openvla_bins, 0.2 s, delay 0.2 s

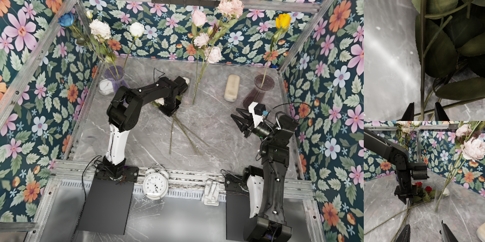R 219 -28 771, -73 -55 40, 68 -65 35, 34. L -62 -41 1046, -3 44 90, 65 -68 36, 24. Camera 946, 1 -46 -89

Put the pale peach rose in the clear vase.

128 128 128 128 128 128 92 128 128 128 128 128 128 65
